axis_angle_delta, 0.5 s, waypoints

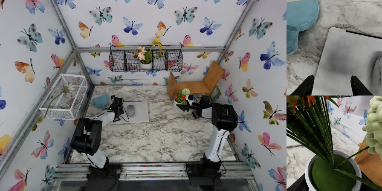R 466 -232 107, 47 88 -10, 88 -45 15, 73. L 410 277 76, 61 20 -77, 27 -96 -4, 62. Camera -119 65 884, 64 -1 -77, -1 -100 0

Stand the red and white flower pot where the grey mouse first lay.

right position: -2.5 5.1 -1.2; rotation: -0.18 -0.53 0.83 3.5; gripper: 6.3
left position: 1.9 6.6 1.5; rotation: 0.18 -0.77 0.61 12.5
